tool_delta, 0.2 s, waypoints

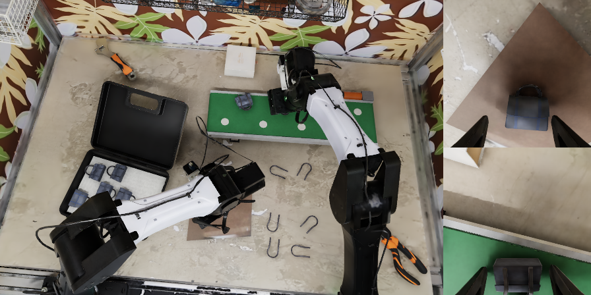R 188 819 463, -7 92 38, 98 -1 19, 67. L -13 842 168, -9 99 6, 81 4 58, 67. Camera 875, 1 93 37, 100 -1 0

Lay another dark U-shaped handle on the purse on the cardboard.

R504499484500499500501 L529474472498499488499
